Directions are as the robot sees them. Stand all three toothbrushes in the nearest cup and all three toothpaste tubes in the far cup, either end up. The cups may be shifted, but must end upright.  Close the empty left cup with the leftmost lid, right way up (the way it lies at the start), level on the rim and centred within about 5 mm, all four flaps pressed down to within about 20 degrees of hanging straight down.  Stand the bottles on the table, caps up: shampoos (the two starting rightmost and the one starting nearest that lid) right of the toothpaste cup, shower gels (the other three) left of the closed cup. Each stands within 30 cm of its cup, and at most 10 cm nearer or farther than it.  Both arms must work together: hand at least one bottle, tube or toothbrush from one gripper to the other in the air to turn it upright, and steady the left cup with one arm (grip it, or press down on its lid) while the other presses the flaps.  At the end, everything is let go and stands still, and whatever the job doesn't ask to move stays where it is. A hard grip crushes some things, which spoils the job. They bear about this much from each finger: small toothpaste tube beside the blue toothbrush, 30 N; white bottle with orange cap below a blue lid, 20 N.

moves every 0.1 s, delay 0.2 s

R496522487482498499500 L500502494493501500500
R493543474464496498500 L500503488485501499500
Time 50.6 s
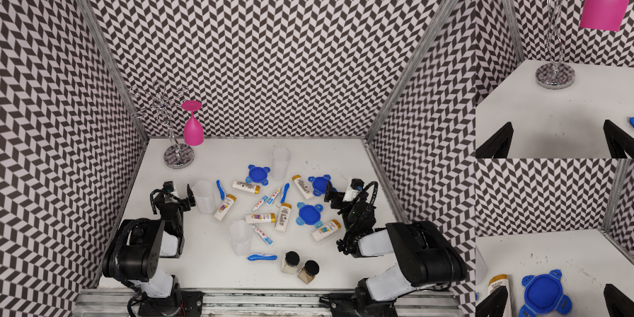C551 R596691377509511599600503491094 L434696376482515597598498518094

R483537467453493497460 L498481488485501498500
R475529465448489497460 L496464491487501498500
R468515467446487497471 L495454497487501497500
R466504464443486497491 L495455498485502497500
R465491460443486496495 L495456498483502496460
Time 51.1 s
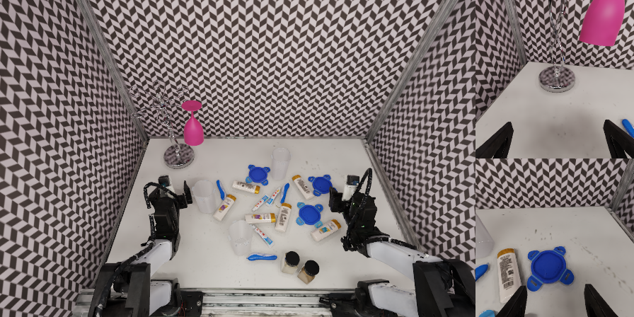C551 R591694373503545589600499497050 L433680374482519596598499519094

R465480457444486495500 L495454498484502496460
R465477463448487495500 L500451494484503496470
R468481467451489494500 L504450490485504496491
R474489474460491495500 L515458485482506497495
R480493478469494495500 L524468483479508498500
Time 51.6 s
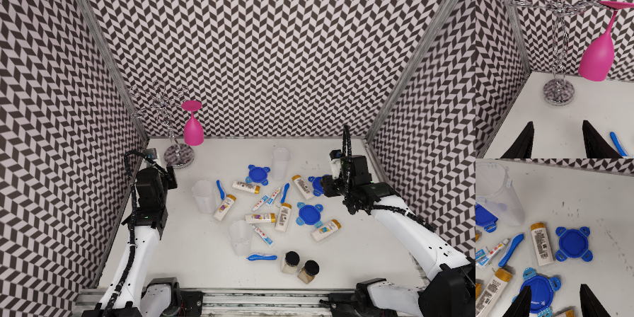C551 R575678373492581558599498516046 L431654375484530594599499517046

R487497483479496497500 L540485480474512499500
R490495491487497498500 L552495477471515500500
R495498492492499499500 L562500475470518502500
R497500493494500500500 L565501475471519503500
R498502492495500500500 L563506478473517504500
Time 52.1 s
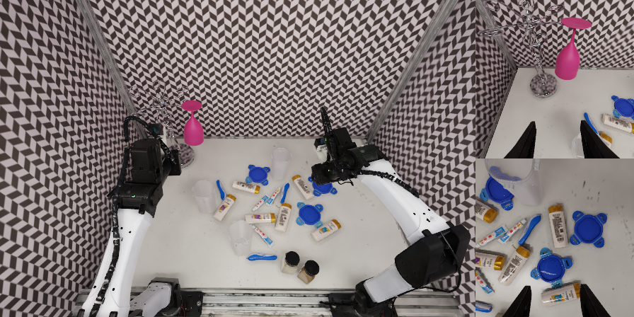C551 R568674373492592538597499523046 L448639372501551586600500498046

R498501494496500500500 L559512481475515504500
R498500496 L552524484477512504500
R497500497 L547531488479510503500
R498500497 L539544488479507504500
R498501498 L536551489479506504500
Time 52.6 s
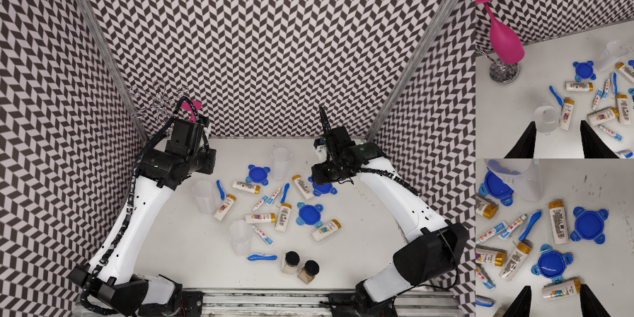C551 R568674372492593536597499523046 L476643367518574565596501472046

L532557488480505504500
L529563487479504505500
L524559487481503506500
L521549490484502505500
L514534491489501503500
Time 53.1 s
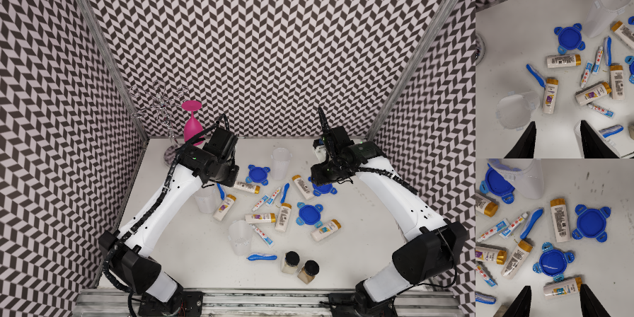C551 R568674371492594534597500523046 L489665364516589542593501463046

L509522493492500502500
L504512495496500501500
L503506497
L502504497
L502503498
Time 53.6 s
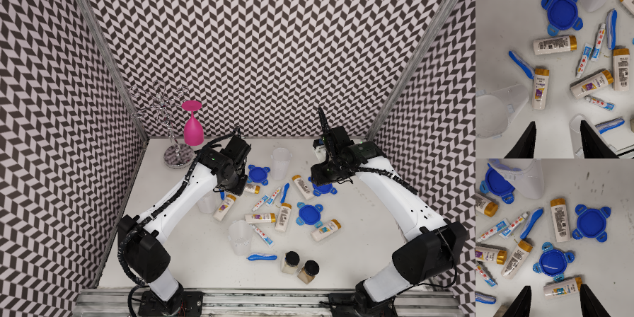C551 R568674371492594534597500523046 L492674362514593534592500462046

L502504498
L502504498
L501503498
L501503498
L500502498
L499502498
L499501499
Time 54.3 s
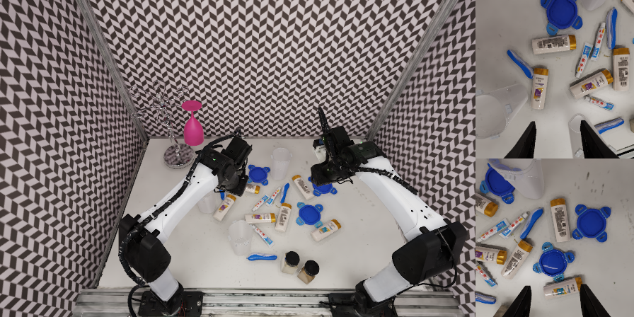C551 R568674371492594534597500523046 L493674362513593533592500462046

hold
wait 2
R490497513505493504500 L498496492500496499500
R480494526510486508500 L497493484501493497500
R469497544515477511540 L498497464500490497540
R464500556519471513540 L498498449500488497540
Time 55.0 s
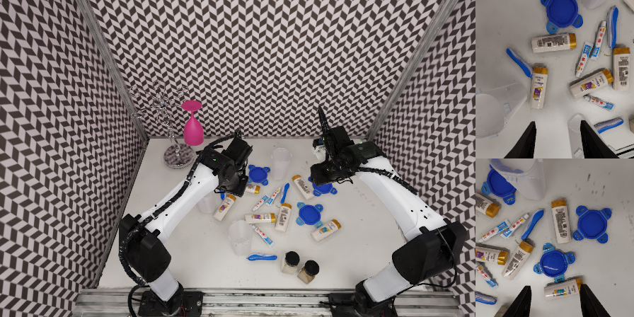C551 R566674373488592536596502527046 L493676360513594532593499464046

R462505563521467513529 L500500441500489498529
R463506565523466512508 L501505441500489500509
R466506561523468511500 L500509449500491501505
R468506556522470510500 L499510457500492502500
R475504545519475508500 L497505471501493502500
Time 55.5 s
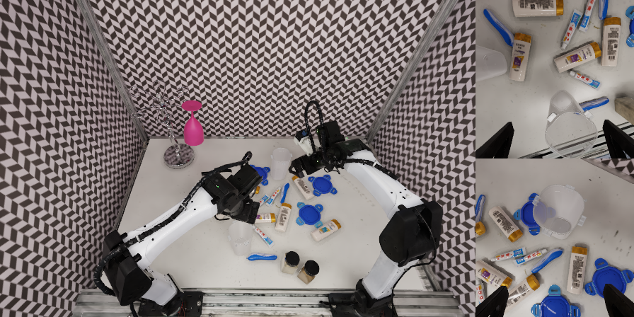C551 R552680394462582543581507559092 L497680336512595528595497469093

R481504537516480506500 L497501480502495501500
R488502525512486505500 L495498490503496501500
R494500518508491503500 L493497496504497501500
R499498511505494503500 L492495501504498501500
R501497508504497502500 L492494503504498501500
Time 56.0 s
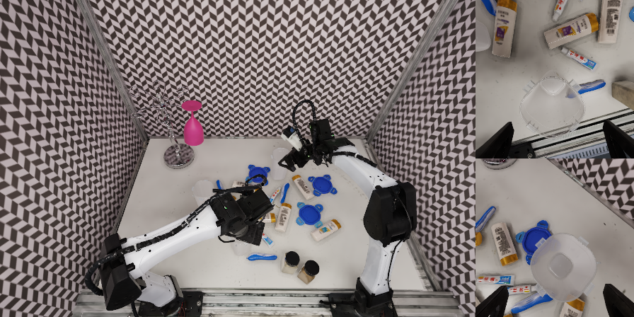C551 R544685406447572544565502576092 L498683326509596526596498472093

R503498505503498502500 L493494503504499500500
R503499504 L493493503504499500500
R503500503 L494494502503499500500
R504500502 L496497502
R504501502 L498499501
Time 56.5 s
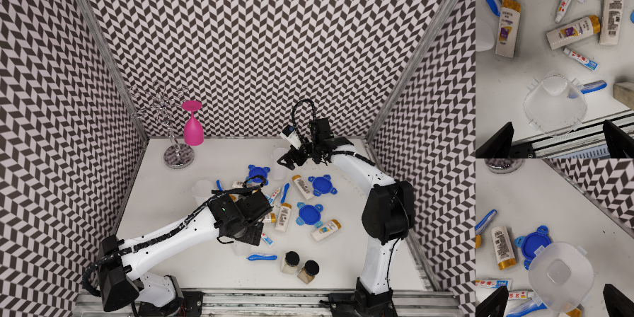C551 R543683408445570545564501577092 L497682326510595529596498473093

R502502501
R500503499
R499503498
R500504498
R500504498
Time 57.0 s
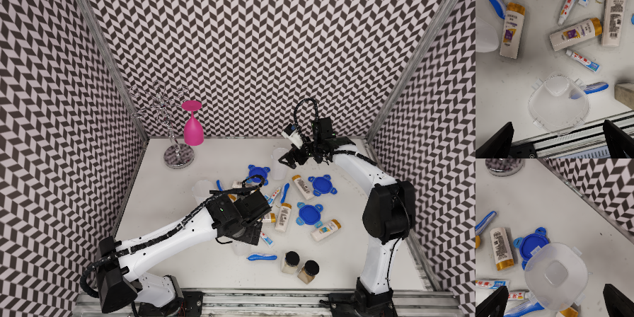C551 R544683409444569546563500578092 L496681327509595529596499473093

R500504498
R500503499
R500502499
hold
hold
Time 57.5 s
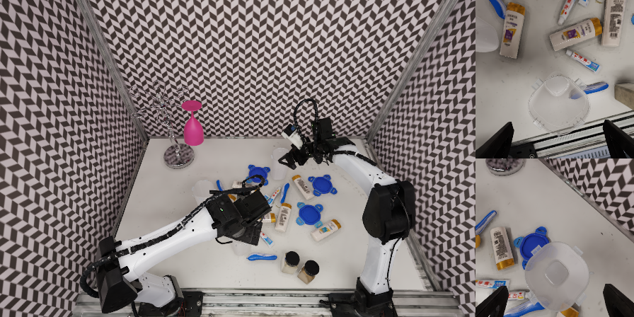C551 R544683408444569545563501578092 L496681327509595529596499473093

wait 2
R500501501500501500500
R501501503501502500500 L502500500
R502503503 L506501504501501498500
R502504504501503500500 L511503507503501496500
R498506508501503500500 L511513509502501496500
R493507513502503500500 L509523510501502498500
R491512515502503500500 L505528508
R487513515502503500500 L504527508500502500500
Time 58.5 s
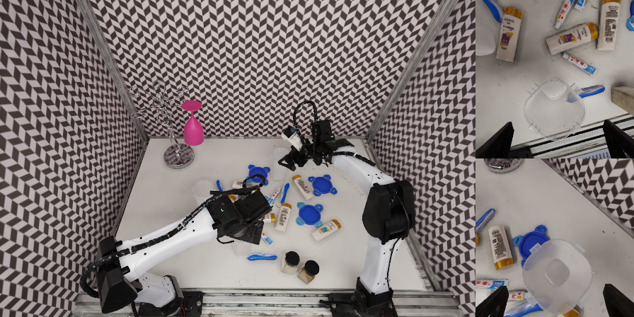C551 R544687409444570545564501577092 L498684328511595531596498473093

R486509513502502500500 L503524506500502500500
R487505511 L502521505499502501500
R491499510 L502515504
R494493509503502500500 L503510503
R496490508503502500495 L503507502499502500495
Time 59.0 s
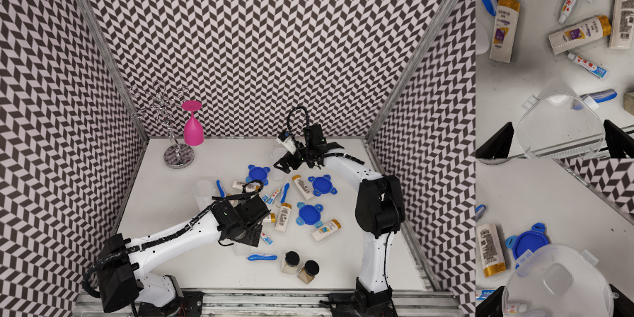C551 R541695411445571544564502577092 L497692329509595530596499473093

R496489508503501500495 L502506501499502500495
R496489507503501500490 L501506500499502501490
R496490506503501500490 L501506500499502501490
R497492504502501500490 L501506500499501501490
R499495502501501500491 L501504500499501500491
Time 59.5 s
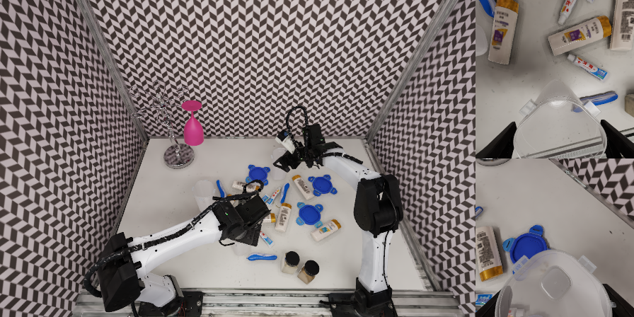C551 R540694413445571545564501577080 L497692330509595530596499473081

R500496502501501501495 L500503500499501500492
R500497501500501501495 L500503500499500500495
R500498501500500501495 L500503500499500500495
R500498501501500500505 L500503499499500500505
R500498501 L500503499
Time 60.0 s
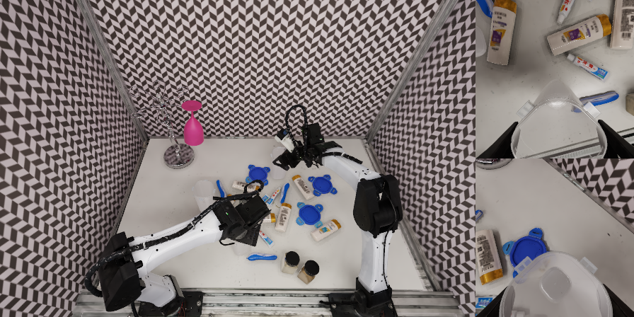C551 R540693413446570546565501576079 L498693330509595530596500472080

R501500499 L498504498499500501500
R501500498499500500500 L497504497498500502500
R502498495497500499500 L494499495497500503500
R503495492496500499500 L491493493496500504500
R503485495497499499500 L490480494498501501500
R503478499499498500500 L489467496501502498500
R509478513502499501500 L478468496503502496500
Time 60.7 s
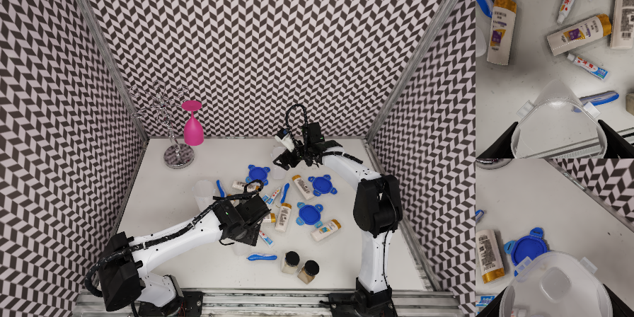C551 R540692412446572544565502576079 L496692329507596528596501471080

R515486524504499501500 L467471496504502495500
R514504521 L459483494503502496500
R514519513499500500500 L457497492501501500500
R508525502 L466507493
R503523497 L474508496500501501500
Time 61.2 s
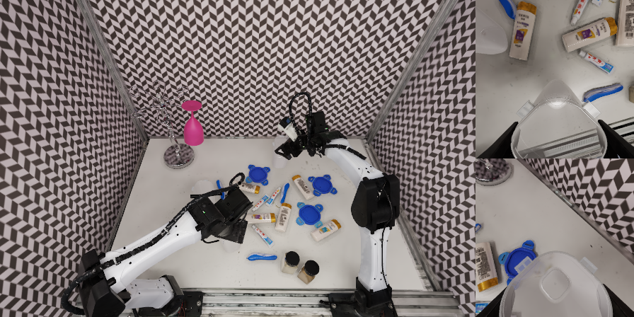C551 R543685421446568549567498575079 L484686329512594531596497472080

R502522496498498500500 L485509499
R502522495498497500500 L493508501502501498500
R501515496 L499508501502501498500
R501512496 L501508500
R500510497 L501505500502500498500
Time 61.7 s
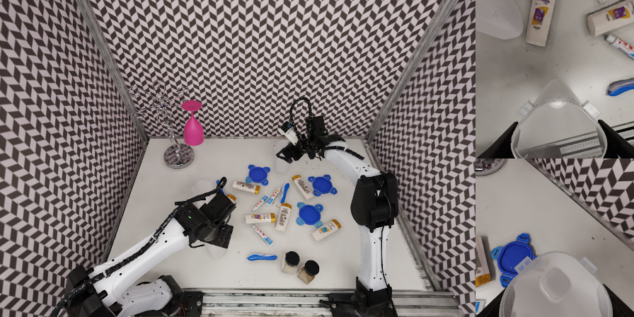C551 R544691420446570548567500575079 L476693327508596528596500472080

R501508497 L501506499
R501509496499498500514 L501505500
R501509496498498500514 L501505500
R502502491497498500510 L501505500500500500514
R505493488497498500500 L502505500500500500514
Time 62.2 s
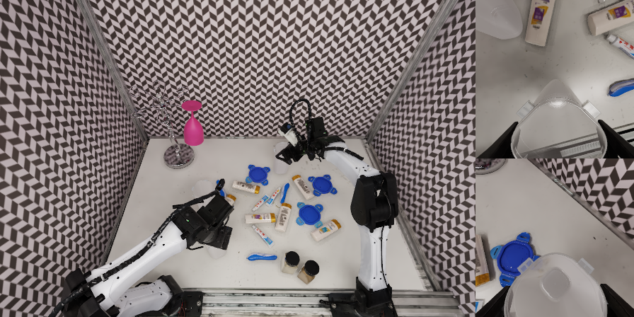C551 R544692419446570547566500575092 L476693327509595529596499472080

R512484481494501499500 L498503497498500502510
R519473474491504499500 L496497494498499502500
R527461464484513501500 L493486491498499502500
R531449456479521502500 L490476487497500503500
R531439453476530503500 L495462490498505504500
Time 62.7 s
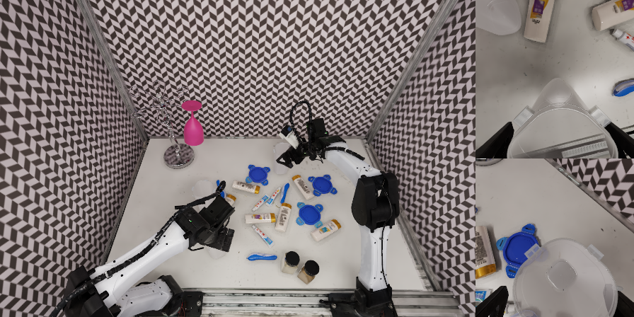C551 R547693414447574540566507575093 L475696326507596526596501472093

R531437453474537503500 L502452494499512505500
R532444455475541504500 L519453506498524509500
R533453454476544505500 L531459515495533513500
R536476452477546504495 L544477526495538515495
R537492452477547504495 L552492531496540513495
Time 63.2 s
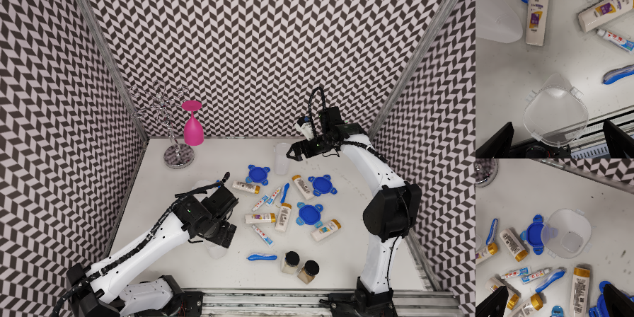C551 R555674400456582537587528541093 L481681329505597523590506456093

R540518446475549502490 L548514527493541514490
R541536444473549500490 L545528524491541515490
R541545443474550498490 L542536521488541515490
R540544446477550497490 L543538521487541514490
R540540449481550495490 L543535521486539512490
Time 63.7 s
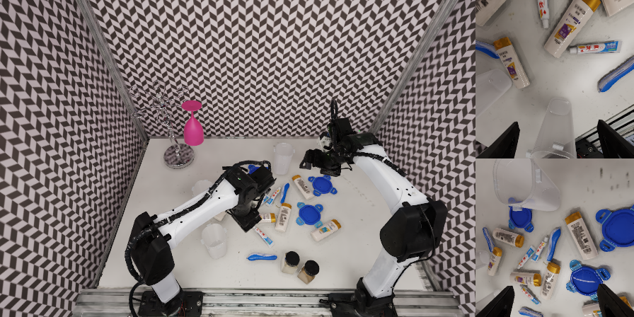C551 R567684379472593526592533480077 L500690342492599511557514419078

R540537451484550493490 L542534520486537511490
R538535453486547491490 L537529517487532509490
R536536453487544489490 L533525513488528508490
R532530459489536489493 L526516509491521505493
R529524464491530489500 L522511507493515503500
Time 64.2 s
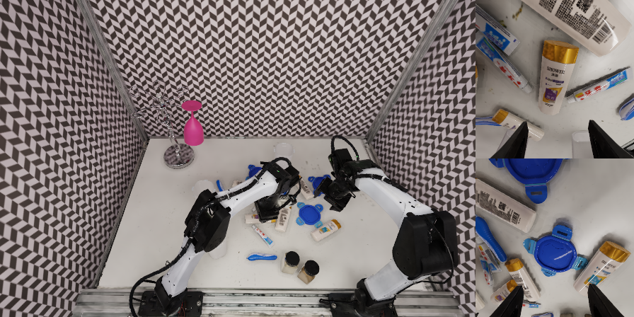C551 R579705356488599508568514428058 L519708354483598502518506402059

R523513475495521491500 L511503499495509502500
R519505481497515492500 L504497495496506502500
R514498488499509494500 L498495490496503503500
R512495492500506494500 L499494491497502502500
R511494493500504495500 L500495492497502502500
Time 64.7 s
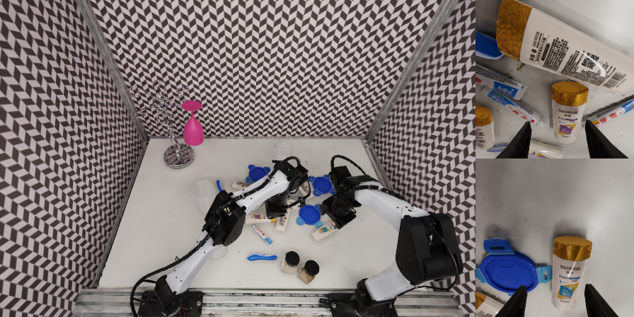C551 R584714347495600500550503414055 L525712359482598502506503400056

R511493493500504495500 L500496492497502502500
R511493492500503495500 L500496492497501502500
R511493492500503495500 L499498492497501502500
R509494493499502496500 L499499494
R506497493498502497500 L499500497
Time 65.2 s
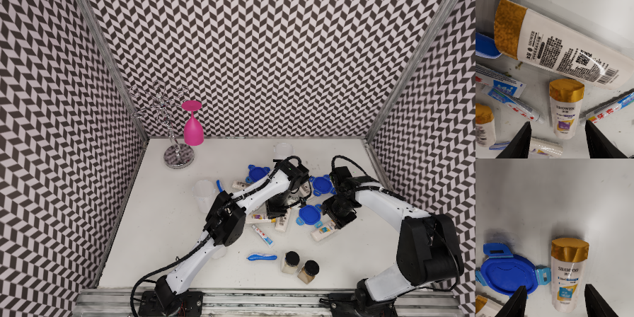C551 R585713347497600502548503413055 L525711357481598501505501400056

R504500495498501498500
R502500497
hold
hold
hold
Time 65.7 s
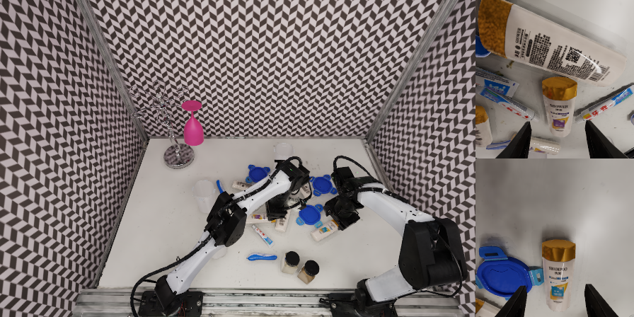C551 R587712345500600500547501412055 L525711356480598499504500400056

hold
R499505507503500501500 L505503506503499496500
R498510514506501501500 L511506511506499492500
R499520511505501501500 L504518506504499495500
R499528506503501501500 L495523499501499498500
R500530503 L495514499
R499530503500501500500 L499505502504499496500
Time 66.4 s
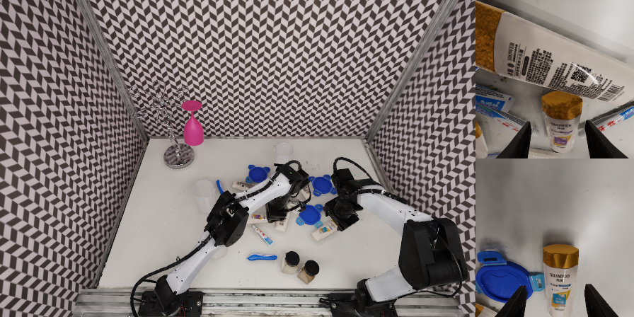C551 R587716345499600503546503411055 L524720355478598497504498400056

R498525503499501500495 L501499504504499496495
R498521501498500500495 L498502502502499497495
R498514501498500500494 L498501501501499498494
R498510502499500500494 L498501500501499498494
R498507503499500500494 L498501500500499499494
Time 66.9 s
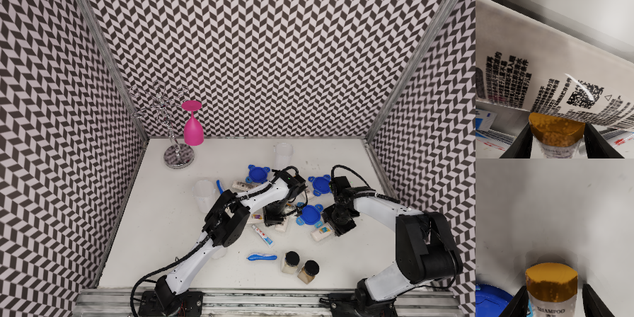C551 R587724344500600501545501411049 L523723355479598499504500400050

R498507502499499500494 L498501500500499499494
R498507501499499500494 L498501500500499499494
R498507501499499500495 L498501500500499499494
R499506499498499500495 L497501499500499499495
R500505496497500500500 L496501499
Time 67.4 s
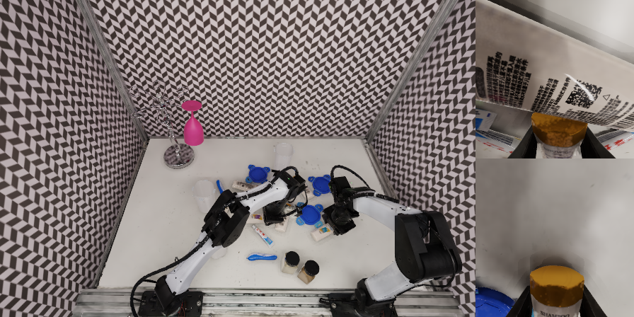C551 R587724344500600501545501411041 L523723355480598499504500400042

R501497490495499500507 L491495494497499503500
R501488485493499499500 L487489490495499506507
R502475502500496498500 L498463498501497498500
R503462521508493498500 L512437510509496489500
R506454556523486495500 L509414516516491479500
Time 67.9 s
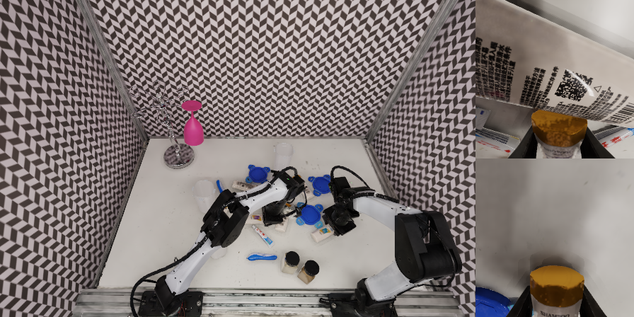C551 R588723341501600496545497411041 L522722353478597496504497400041

R509452577533481492500 L498396515520487474500
R513455586537479488500 L482394510520483473500
R516456590539478484500 L474404509519481475500
R516452595540479481500 L473420509517481476500
R517449599542481479500 L475429508516482477500
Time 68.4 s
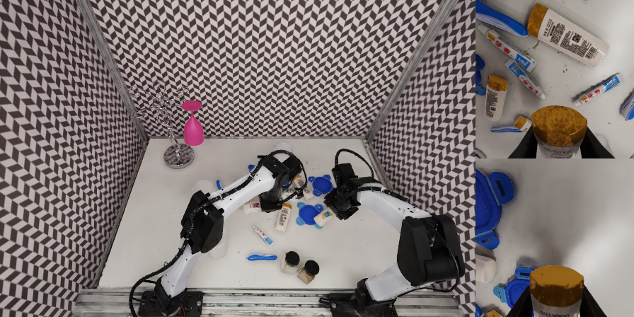C551 R591711363507596526561517423041 L519689356504599514519513403041

R517446600543484476500 L476430511518482476500
R518444599544486474500 L475426513520481474500
R519441594546490471500 L469431516521480473500
R521436590548493470500 L463438518521479474500
R522437580548497468500 L454453521519479475500
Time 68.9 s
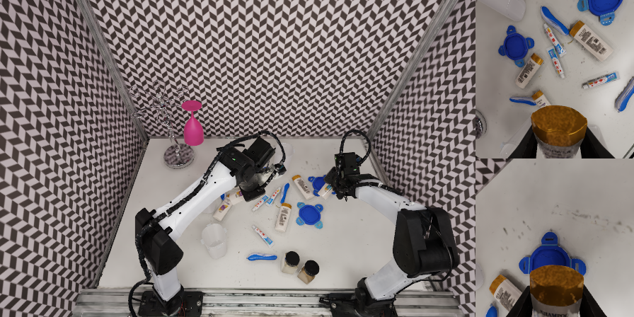C551 R597701393520573565581525447041 L506666358523591535544522413041

R523442569547501467500 L449463524518478476500
R523459556541505467500 L443474527517478478500
R523471548536508468500 L441478528517478479500
R521478541530509472500 L440479530518479480500
R518477539526510476500 L439478531519480481500
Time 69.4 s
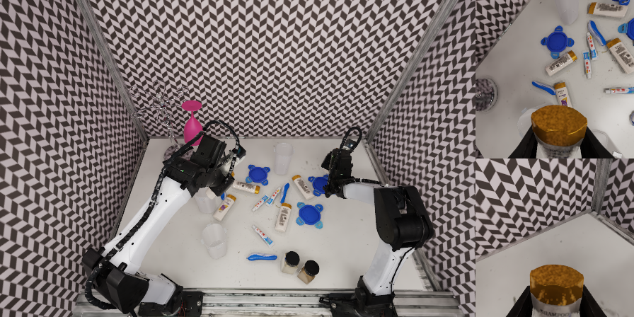C551 R604697417538532587590511457041 L480660364527580554573520434041

R513468536524508482500 L438476531521480482500
R510467530521506487500 L437474531523481483500
R507471518516504492500 L435470532526481485500
R505474512513502495500 L432465534529482487500
R503475507511501497500 L433463534532482490500
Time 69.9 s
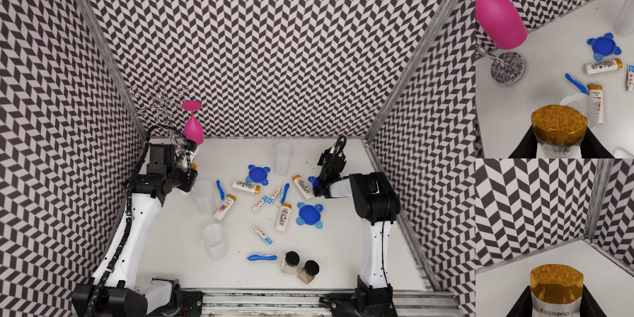C551 R608701428549510587587498451041 L449663372519568571593511464041

R502476507510501498500 L435463532535483493500
R501478506509500499500 L441468529538485496500
R501480506509500499500 L444472526540486499500
R500481506509500499500 L451481522541487501500
R500481506509500499500 L455486520542488504500
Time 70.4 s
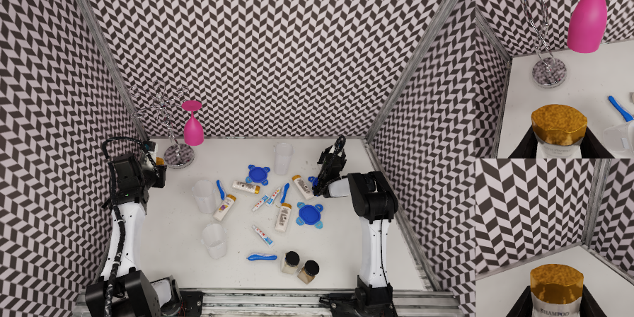C551 R608699428550508586586497450041 L422667380503547588600506493041

R500483505508500500500 L463505516536489504500
R500487503506500500500 L466516513531489503500
R500492501503500500500 L472518510525491503500
R500497500 L474515508520491502500
L479499507517492503500
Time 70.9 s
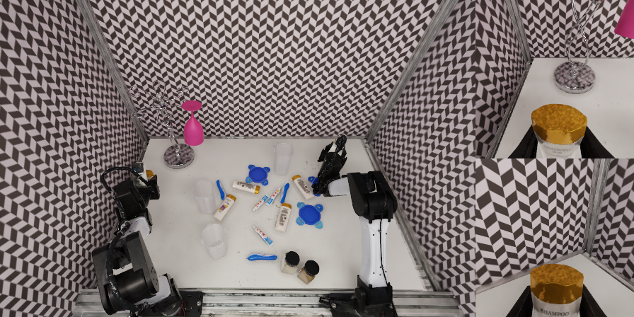C551 R608694429550501586586500450041 L409693382492532594600500509041

L483492507514494504500
L487479506513495505500
L489475506512496505500
L490474504511496504500
L491476504510497504500
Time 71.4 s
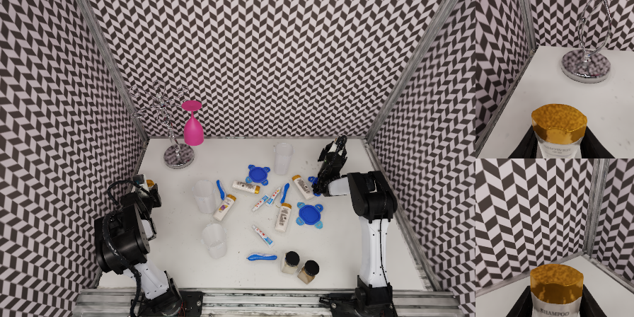C551 R608694429550500586586500450041 L406702383488529595599498513041

L491478503509497504500
L492479503509497503500
L493481503508497503500
L496485503506498502500
L497490502504499502500
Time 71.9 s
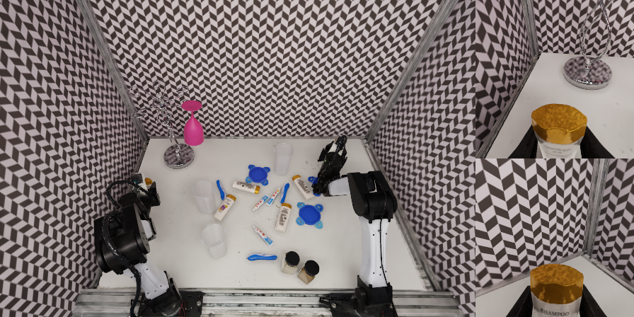C551 R608694429550500586586500450041 L405698383486524596599499514041

L499494501
L499497501
hold
hold
hold
